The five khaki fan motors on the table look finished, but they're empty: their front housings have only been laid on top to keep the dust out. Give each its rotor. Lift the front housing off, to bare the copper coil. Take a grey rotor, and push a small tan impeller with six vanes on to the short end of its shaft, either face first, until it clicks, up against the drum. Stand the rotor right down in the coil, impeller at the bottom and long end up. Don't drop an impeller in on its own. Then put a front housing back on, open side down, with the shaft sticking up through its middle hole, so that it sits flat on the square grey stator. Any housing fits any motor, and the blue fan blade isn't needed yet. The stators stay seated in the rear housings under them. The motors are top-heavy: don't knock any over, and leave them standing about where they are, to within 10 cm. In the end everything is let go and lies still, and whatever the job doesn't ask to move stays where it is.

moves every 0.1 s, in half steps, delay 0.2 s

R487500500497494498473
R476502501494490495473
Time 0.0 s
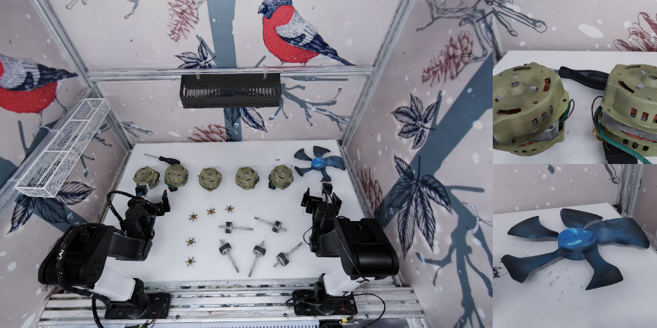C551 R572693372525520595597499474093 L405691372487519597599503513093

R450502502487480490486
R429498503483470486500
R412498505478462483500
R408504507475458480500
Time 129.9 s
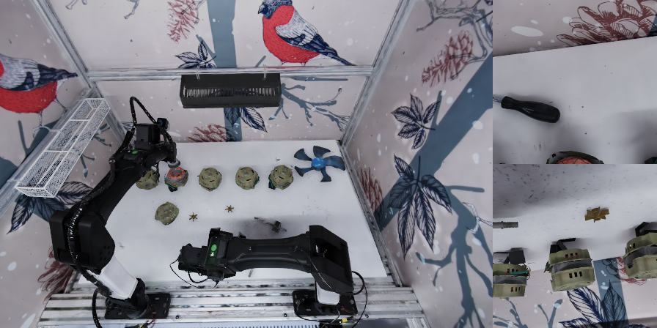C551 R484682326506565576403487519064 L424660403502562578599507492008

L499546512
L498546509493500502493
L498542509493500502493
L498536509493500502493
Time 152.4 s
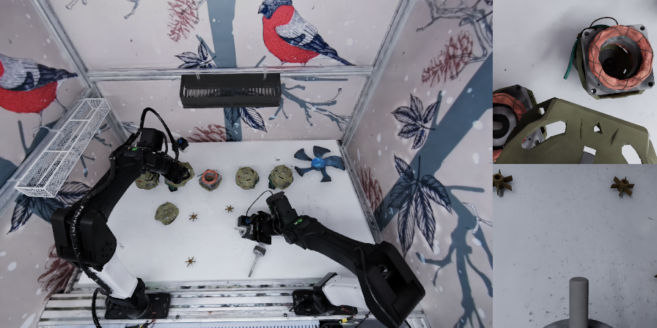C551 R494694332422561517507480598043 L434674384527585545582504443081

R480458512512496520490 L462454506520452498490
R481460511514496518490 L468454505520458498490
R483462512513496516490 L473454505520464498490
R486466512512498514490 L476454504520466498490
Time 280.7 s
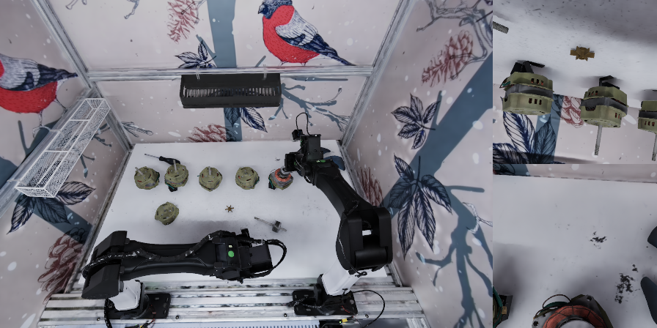C551 R541672398479564574598511518007 L486681325493564576403515479063

R496508502
R496506502
R497504500
hold
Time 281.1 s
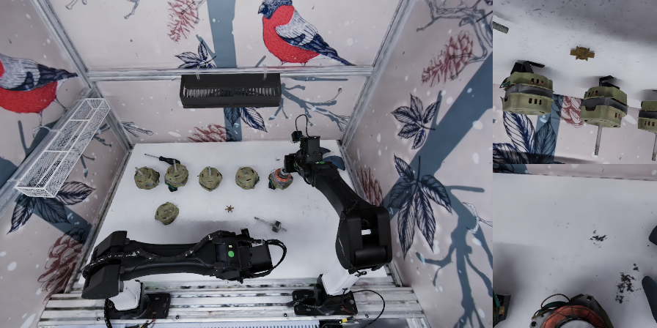C551 R541674398479564574598511518007 L486681325493564576403515479063

hold
hold
hold
hold
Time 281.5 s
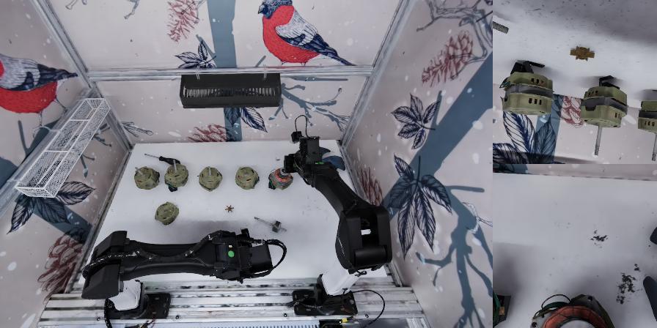C551 R541674398479564574598511518007 L486681325493564576403515479063

R500504500
R500508500
R499512502
R497516500
R497516500
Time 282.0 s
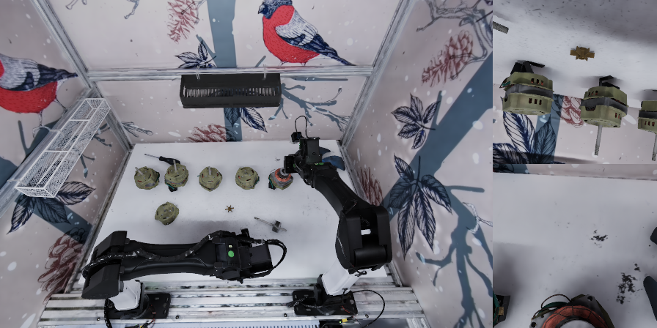C551 R541675398479564574598511518007 L486681325493564576403515479063

R497516500
R498514503
R500514503
R499516502
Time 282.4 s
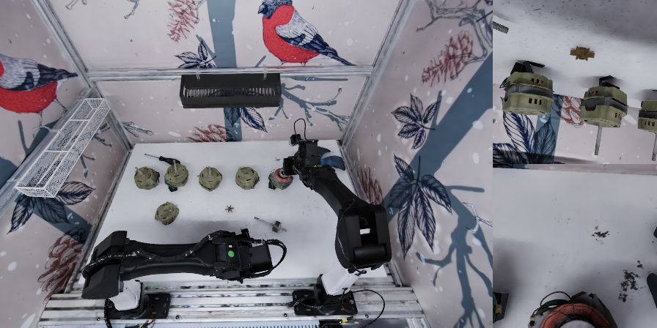C551 R540678398479564574598511518007 L486681325493564576403515479063

R499518502
R497518500
R500518500
R500516500
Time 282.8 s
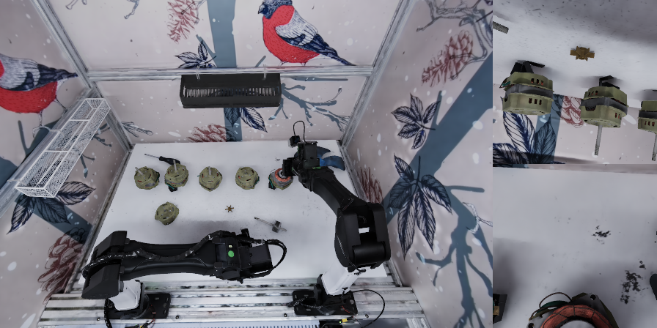C551 R540680398479563574598511519007 L486681325493564576403515479063

R500510500
R500506500
hold
hold
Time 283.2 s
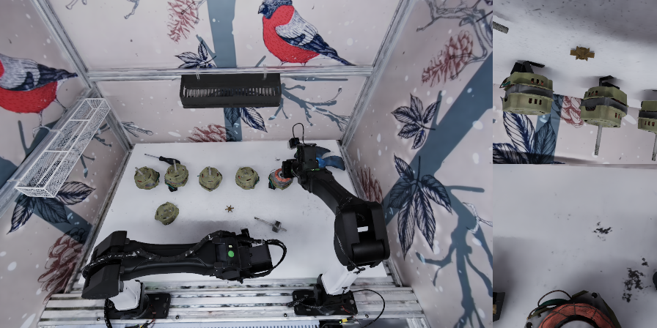C551 R540682398479563574598511519007 L486681325493564576403515479063

hold
R500502500500500500526
R500502500500500500526
R501504498498500499518
R502514491494500498500
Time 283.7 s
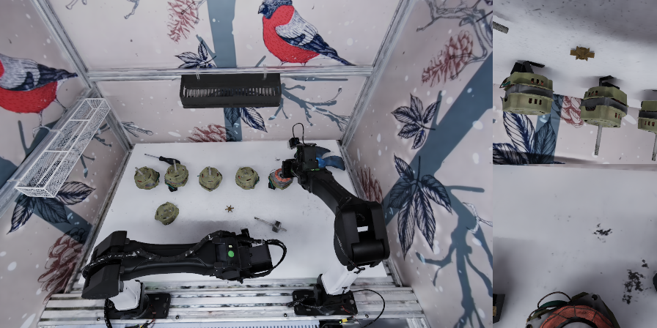C551 R540681399479562575598511519023 L486681325493564576403515479063

R504510485491500498500
R506502482491500498500
R511488476491500498500
R515470471494500498500
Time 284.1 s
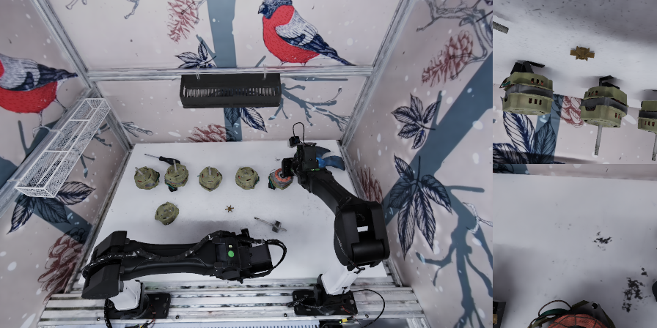C551 R539681399479561576598511519032 L486681325493564576403515479063

R507446465495496496540
R497430465499490494540
R479430468497480490540
R466444468496472486522
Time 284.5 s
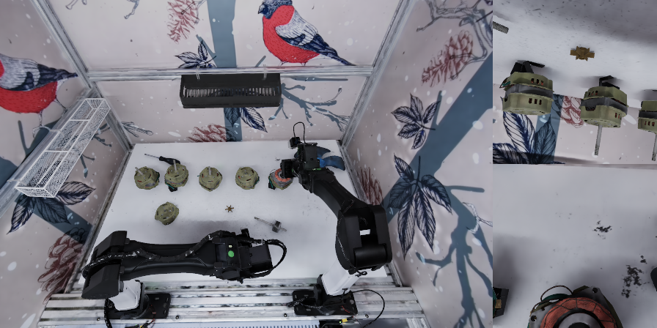C551 R540678396479563574598511519061 L486681325493564576403515479063

R442464470491460483511
R428478469488452480500
R424490471487446477500
R421508474484444475500
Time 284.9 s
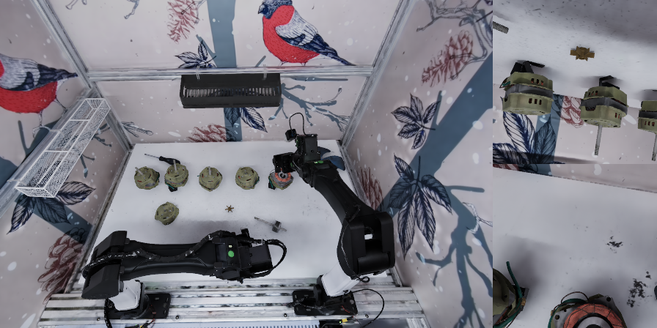C551 R534667395473563573595505530092 L486681325493564576403515479063

R423536472481444472500
R424548471481444472500
R430560470483446474500
R438560472485452478500
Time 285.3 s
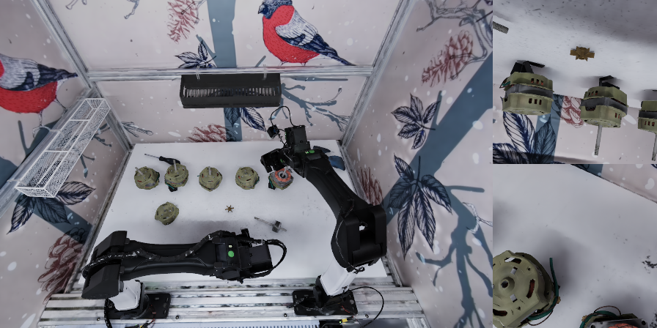C551 R521665394463568563584497553092 L486681325493564576403515479063

R451554474486460482500
R463548479490466484500
R471540482491472488500
R477534484493476489500
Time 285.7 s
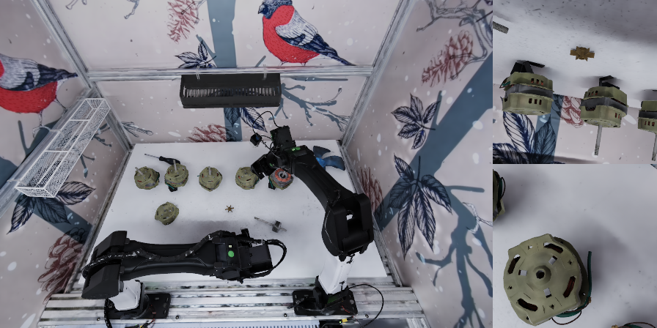C551 R511673392458575551571492570092 L486681325493564576403515479063

R478530485492480491500
R481526485492482494500
R486522486492484497500
R488522486491486495500
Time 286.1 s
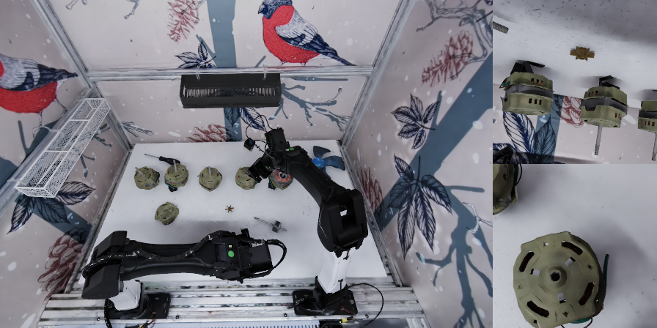C551 R507677391457577547563489577092 L486681325493564576403515479063

R487524487491486495500
R486526486491486495500
R487524484491486495500
R491518485492488497500
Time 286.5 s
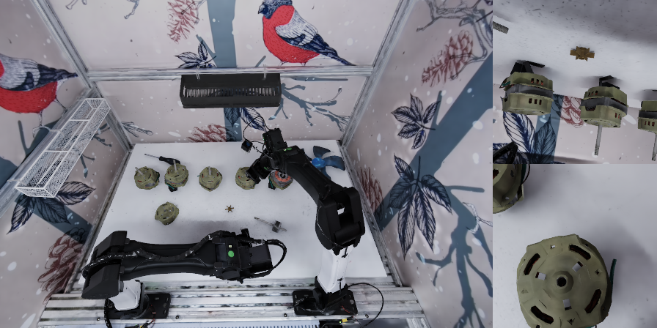C551 R505679391456578545560489579092 L486681325493564576403515479063

R496514486492492497500
R497512488491492498500
R497512488491494498500
R498512486491494498500
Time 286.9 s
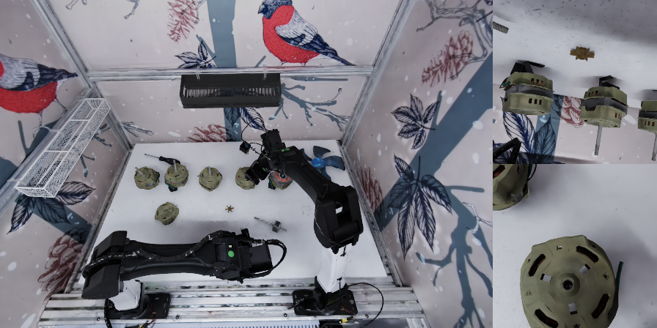C551 R504680391456578543558488581092 L486681325493564576403515479063

R498512486493494499500
R499508489494496498500
R499504494
hold
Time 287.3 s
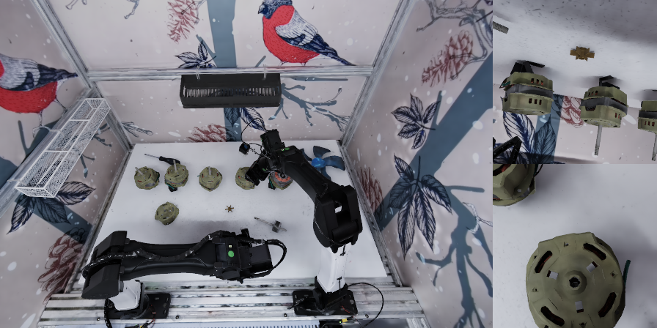C551 R504681390455580541556490582092 L486681325493564576403515479063

hold
hold
hold
hold
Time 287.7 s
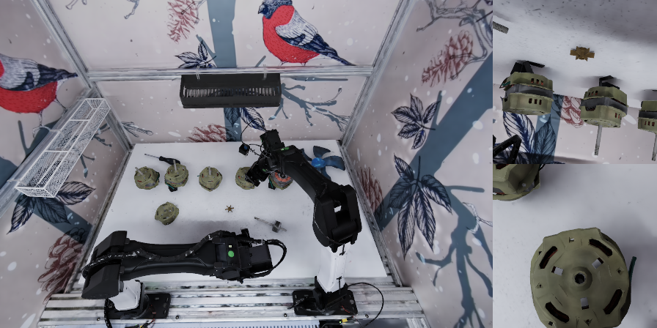C551 R504682389455581539555491583092 L486681325493564576403515479063

R484510513503500502500
R470522525506500502500
R472522526506500502500
R474524530508502503500
R480518532509504505500
R480514535511504506500
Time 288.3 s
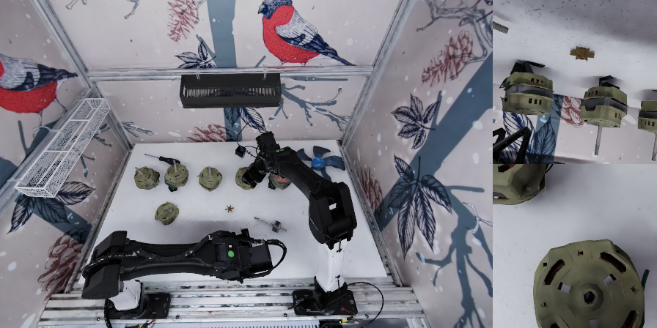C551 R500686390454581537553491584092 L486681325493564576403515479063

R484514530509504505500
R489514524508504503500
R494512521508506503500
R496514518506506502500
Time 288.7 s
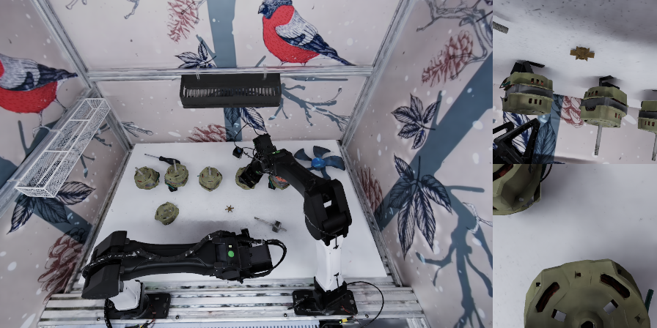C551 R497689393453579539552490584092 L486681325493564576403515479063

R499518514503506502500
R501528508
R505532507500506500500
R506530505500506500500
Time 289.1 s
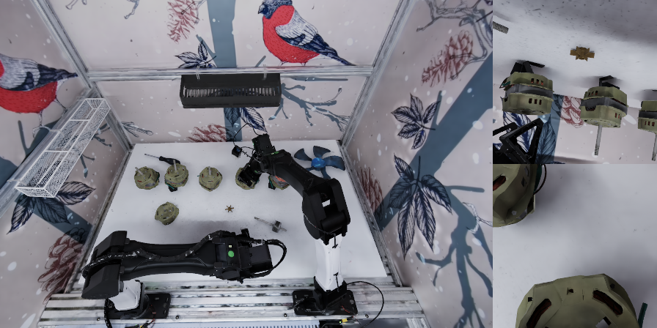C551 R496689395452577541553488584092 L486681325493564576403515479063

R506522505500506500500
R506518505500506500500
R506514505
R508516503500506500500
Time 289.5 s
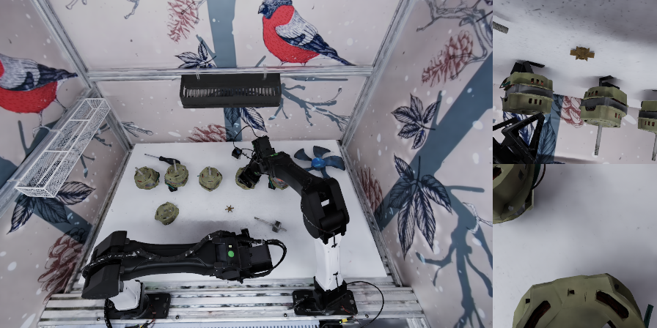C551 R496692396452577541553488584092 L486681325493564576403515479063

R508516503498506499500
R508516503498506499500
R508512503
R506508502
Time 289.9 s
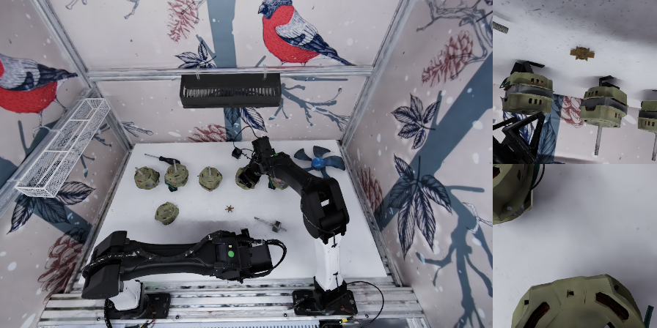C551 R496692396452577542553488584092 L486681325493564576403515479063

R505504504
R503502502
hold
hold
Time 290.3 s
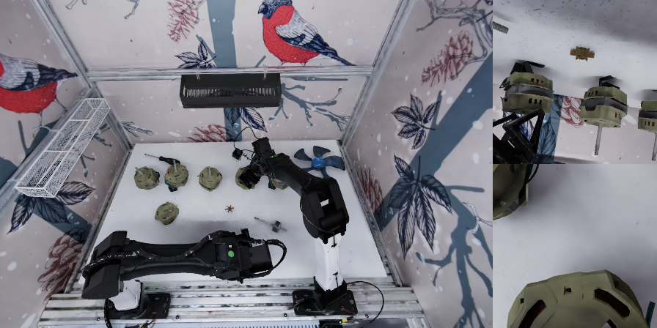C551 R496694396453578542555488583092 L486681325493564576403515479063

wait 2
R502506501
R502510501
R503516502
R503518502
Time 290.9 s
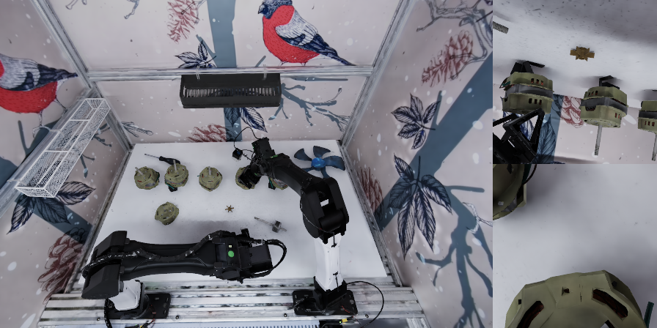C551 R497694396453578543555488583092 L486681325493564576403515479063

R502516501
R503514502
R502512504
R502508504
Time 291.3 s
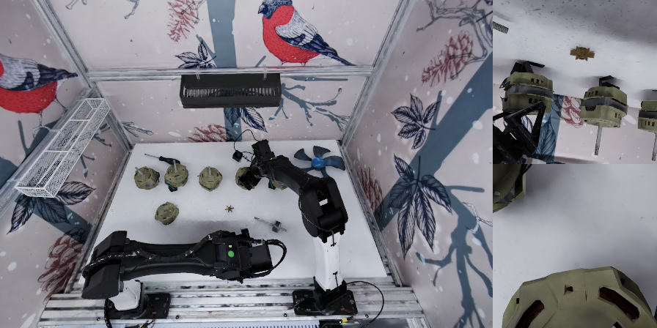C551 R497697396454578542555488583092 L486681325493564576403515479063

R502504504
hold
hold
hold
